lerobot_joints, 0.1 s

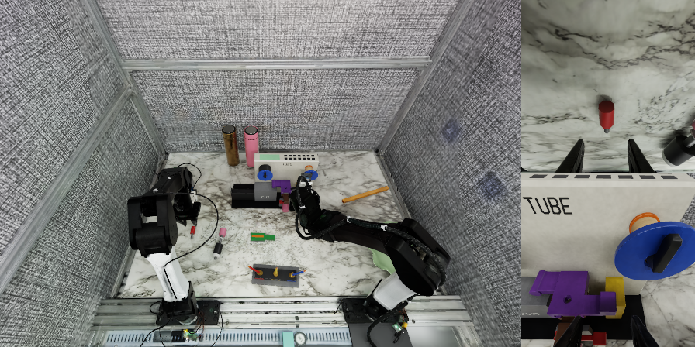R joints 43 93 50 10 38 23, 387 -93 153, 91 -1 -42, -2 -100 -1, 41. L joints 7 112 81 -72 -1 7, 303 346 57, -22 -1 -97, -1 -100 1, 38. Camera -118 64 887, 63 0 -78, -1 -100 -1
{"right_j1.pos": 42.6, "right_j2.pos": 93.3, "right_j3.pos": 50.5, "right_j4.pos": 9.8, "right_j5.pos": 38.4, "right_j6.pos": 22.7, "right_grip.pos": 44, "left_j1.pos": 7.0, "left_j2.pos": 112.1, "left_j3.pos": 80.8, "left_j4.pos": -71.8, "left_j5.pos": -0.9, "left_j6.pos": 7.1, "left_grip.pos": 41}

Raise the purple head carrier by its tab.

{"right_j1.pos": 42.6, "right_j2.pos": 93.3, "right_j3.pos": 50.5, "right_j4.pos": 9.8, "right_j5.pos": 38.4, "right_j6.pos": 22.7, "right_grip.pos": 46, "left_j1.pos": 6.9, "left_j2.pos": 109.5, "left_j3.pos": 82.3, "left_j4.pos": -74.6, "left_j5.pos": -0.8, "left_j6.pos": 7.5, "left_grip.pos": 42}
